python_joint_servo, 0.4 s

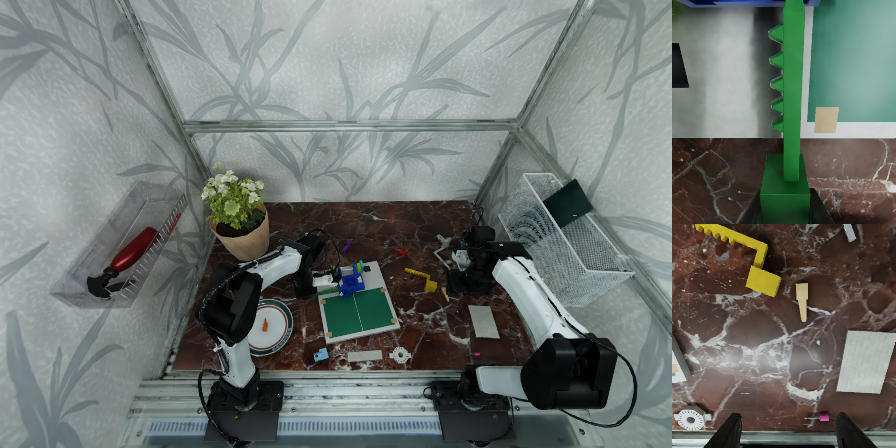R joints 0 77 64 -70 0 0, 244 -303 153, 13 0 -99, 0 -100 0, 59. L joints -26 105 69 -51 1 52, 290 151 48, 2 -7 -100, -98 -20 0, 24. Camera -125 54 902, 64 0 -77, 0 -100 -1
right.servo_j([0.009, 1.335, 1.120, -1.222, 0.000, -0.003])
right.gripper.move(0.059)
left.servo_j([-0.455, 1.830, 1.196, -0.881, 0.023, 0.901])
left.gripper.move(0.024)

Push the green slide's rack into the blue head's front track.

right.gripper.move(0.060)
left.servo_j([-0.480, 1.853, 1.220, -0.892, 0.022, 0.871])
left.gripper.move(0.000)
